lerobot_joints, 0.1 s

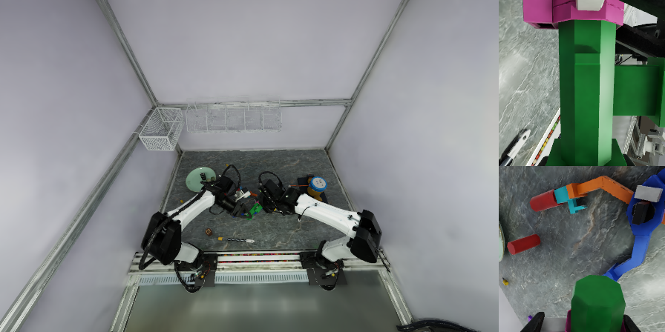R joints 52 84 67 -39 4 92, 242 -10 158, 40 40 -83, -54 -63 -56, 47. L joints -28 84 56 -51 57 -2, 169 53 152, -33 -79 -52, -36 -41 84, 39. Camera -108 38 889, 62 0 -78, -2 -100 -1
{"right_j1.pos": 52.2, "right_j2.pos": 84.2, "right_j3.pos": 66.6, "right_j4.pos": -38.9, "right_j5.pos": 4.1, "right_j6.pos": 91.6, "right_grip.pos": 50, "left_j1.pos": -28.0, "left_j2.pos": 84.3, "left_j3.pos": 56.2, "left_j4.pos": -50.9, "left_j5.pos": 57.0, "left_j6.pos": -2.0, "left_grip.pos": 41}

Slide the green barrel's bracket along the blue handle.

{"right_j1.pos": 51.9, "right_j2.pos": 84.6, "right_j3.pos": 67.0, "right_j4.pos": -38.5, "right_j5.pos": 3.1, "right_j6.pos": 90.6, "right_grip.pos": 3, "left_j1.pos": -27.9, "left_j2.pos": 84.0, "left_j3.pos": 56.5, "left_j4.pos": -50.1, "left_j5.pos": 55.8, "left_j6.pos": -2.3, "left_grip.pos": 0}
